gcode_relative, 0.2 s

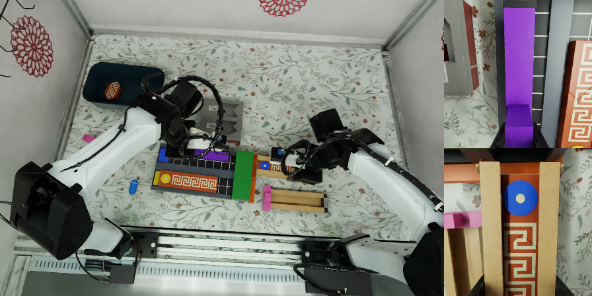R 229 -170 79, 0 34 -94, 100 -8 -3, 56. L 259 126 113, 0 -20 -98, -100 6 -1, 20. Camera 25 37 800, 34 0 -94, 5 -100 2

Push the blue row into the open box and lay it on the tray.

T1 G91 G1 X-0.2 Y4.2 Z14.0 A-0.1 B-0.3 C0.1 S39.5
T2 G91 G1 X-6.8 Y24.1 Z8.4 A-0.1 B0.3 C1.7 S3.9
